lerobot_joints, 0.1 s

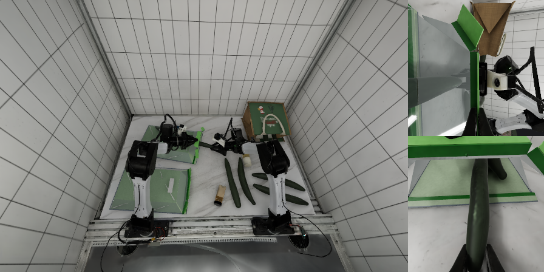R joints 17 130 76 10 -49 -35, 450 -30 22, 22 86 -46, 97 -25 -2, 19. L joints -9 123 69 24 65 -58, 452 76 98, 21 -95 -21, -3 -22 98, 1. Camera -137 67 909, 61 -4 -79, -2 -100 3
{"right_j1.pos": 16.7, "right_j2.pos": 129.5, "right_j3.pos": 75.6, "right_j4.pos": 10.1, "right_j5.pos": -49.4, "right_j6.pos": -35.0, "right_grip.pos": 21, "left_j1.pos": -9.3, "left_j2.pos": 123.3, "left_j3.pos": 69.4, "left_j4.pos": 24.2, "left_j5.pos": 64.7, "left_j6.pos": -58.1, "left_grip.pos": 1}

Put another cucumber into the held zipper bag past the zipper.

{"right_j1.pos": 18.5, "right_j2.pos": 132.2, "right_j3.pos": 77.2, "right_j4.pos": 20.5, "right_j5.pos": -51.1, "right_j6.pos": -27.5, "right_grip.pos": 17, "left_j1.pos": -9.3, "left_j2.pos": 123.3, "left_j3.pos": 69.4, "left_j4.pos": 24.2, "left_j5.pos": 64.7, "left_j6.pos": -58.0, "left_grip.pos": 0}
